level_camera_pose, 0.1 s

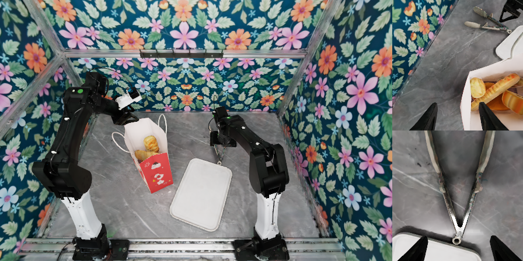R 128 791 556, 1 96 29, 100 0 -4, 77. L -255 590 561, 53 75 39, 46 13 -88, 51. Camera 890, 0 78 63, 100 0 0
R532698389501596529600500496077 L436648390553575539546513412051

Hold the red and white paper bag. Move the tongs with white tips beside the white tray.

R532708395501594533600501495076 L438653394553573542547515413051
